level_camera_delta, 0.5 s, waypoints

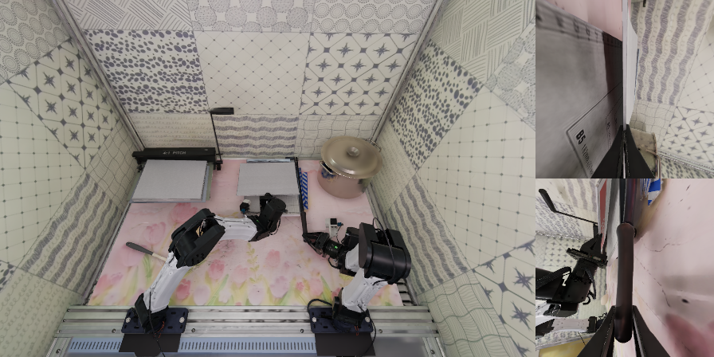R 164 845 397, -80 26 54, 32 95 1, 22. L 10 811 573, -3 30 95, -3 -95 30, 3. Camera 888, 1 77 64, 100 -1 0

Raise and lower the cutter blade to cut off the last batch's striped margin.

R501497496498501501515 L478447485516500500498
